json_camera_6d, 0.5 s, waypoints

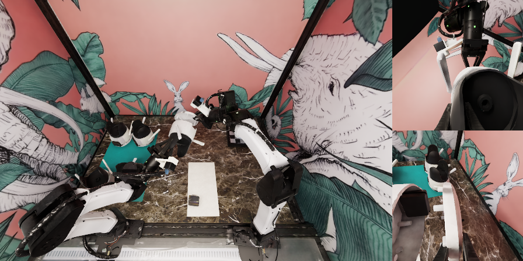R 0 -65 694, -77 -3 63, 38 -82 43, 16. L -105 47 614, 63 -76 16, 53 57 63, 17. Camera 795, 1 -64 -77
{"right": {"position": [0.000, -0.065, 0.694], "rotation": [-0.509, -0.570, -0.645, 0.378, -0.821, 0.428], "gripper": 0.016}, "left": {"position": [-0.105, 0.047, 0.614], "rotation": [0.571, 0.309, -0.761, 0.529, 0.570, 0.628], "gripper": 0.017}}

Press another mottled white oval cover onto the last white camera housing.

{"right": {"position": [-0.006, -0.056, 0.686], "rotation": [-0.502, -0.561, -0.658, 0.324, -0.827, 0.458], "gripper": 0.000}, "left": {"position": [-0.109, 0.044, 0.617], "rotation": [0.589, 0.275, -0.760, 0.542, 0.564, 0.623], "gripper": 0.000}}
